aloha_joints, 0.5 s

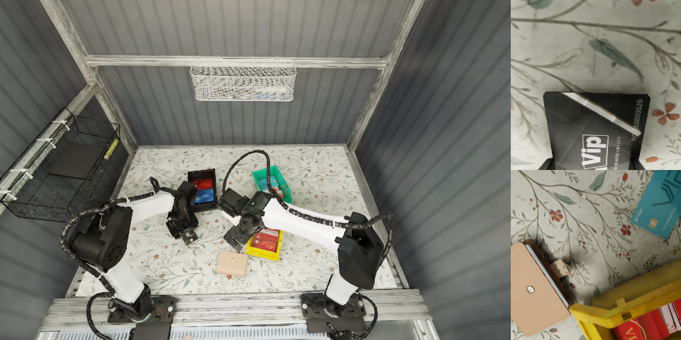R joints 56 94 75 -56 6 6, 205 -19 137, 21 16 -96, 76 -65 6, 95. L joints -20 100 56 -47 0 -55, 258 208 19, -3 1 -100, 56 -83 -3, 48. Camera -131 -49 871, 64 -2 -77, -2 -100 0
[-0.351, 1.747, 0.969, -0.819, 0.007, -0.952, 0.49, 0.976, 1.645, 1.313, -0.981, 0.099, 0.106, 0.99]

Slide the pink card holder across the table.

[-0.158, 1.448, 0.966, -1.015, 0.073, -0.854, 0.07, 1.089, 1.873, 1.500, -1.108, 0.047, -0.102, 1.00]
